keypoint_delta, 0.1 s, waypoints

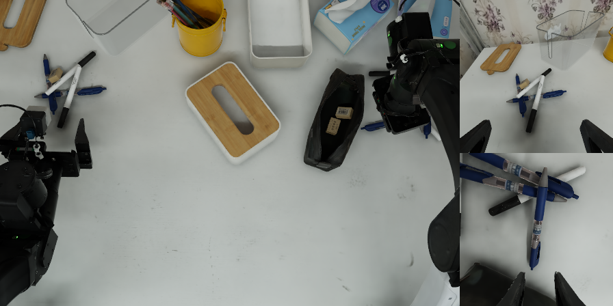R 323 798 260, 16 99 -3, 28 -7 -96, 29. L -298 761 230, -5 37 93, 99 13 0, 89. Camera 868, 2 97 23, 100 -2 0

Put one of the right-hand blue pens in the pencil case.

R514484498514495510504502516 L500500500
